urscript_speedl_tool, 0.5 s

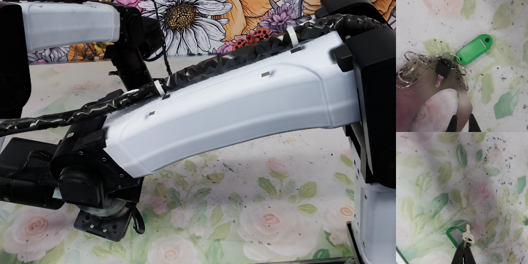R -141 419 252, -16 90 42, 30 -36 88, 3. L -109 455 491, 23 97 -10, -36 -1 -93, 12. Camera 512, -1 71 71, 100 2 0

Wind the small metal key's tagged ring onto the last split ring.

speedl(in_tool([-0.001, -0.001, 0.000, 0.00, 0.00, 0.00]), a=5) # right
rq_move(255) # right
speedl(in_tool([0.000, 0.000, 0.000, 0.00, 0.00, 0.00]), a=5) # left
rq_move(225) # left
